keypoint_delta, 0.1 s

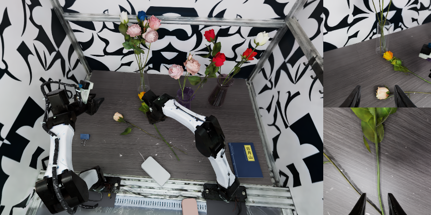R -31 848 460, -14 97 20, 91 5 41, 29. L -297 666 479, 44 42 79, 87 -1 -49, 46. Camera 928, 1 84 54, 100 -1 0

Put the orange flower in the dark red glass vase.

R501498494512505490503503487 L500500500504500498496500502
